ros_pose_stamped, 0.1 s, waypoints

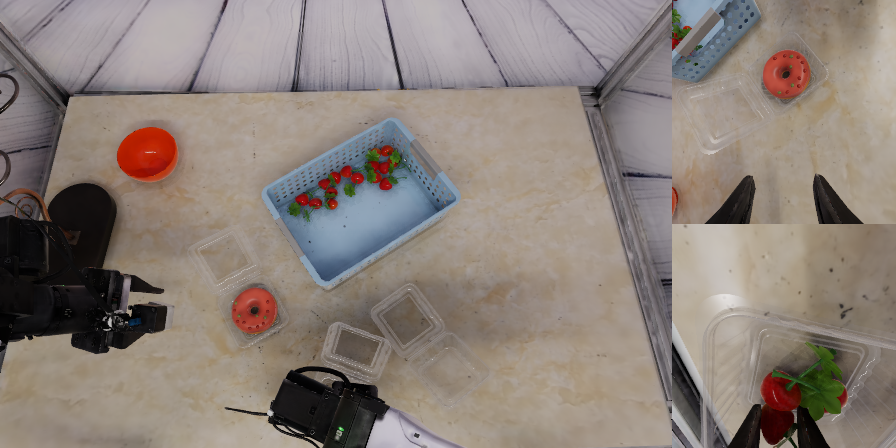R 122 -16 22, 0 1 -100, 99 -13 0, 22. L 277 267 142, 17 -52 -84, -96 10 -26, 41. Camera 156 7 761, 37 -1 -93, -2 -100 0
right_pose: {position: {x: 0.1215, y: -0.0158, z: 0.0216}, orientation: {x: -0.752, y: -0.659, z: -0.005, w: 0.003}}
right_gripper: {position: 0.0222}
left_pose: {position: {x: 0.2774, y: 0.2669, z: 0.1417}, orientation: {x: 0.614, y: -0.736, z: 0.266, w: 0.106}}
left_gripper: {position: 0.0414}

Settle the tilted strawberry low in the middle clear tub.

right_pose: {position: {x: 0.1237, y: -0.0101, z: 0.0236}, orientation: {x: -0.608, y: -0.794, z: -0.005, w: 0.009}}
right_gripper: {position: 0.0197}
left_pose: {position: {x: 0.2769, y: 0.2661, z: 0.1419}, orientation: {x: 0.617, y: -0.732, z: 0.268, w: 0.104}}
left_gripper: {position: 0.0411}
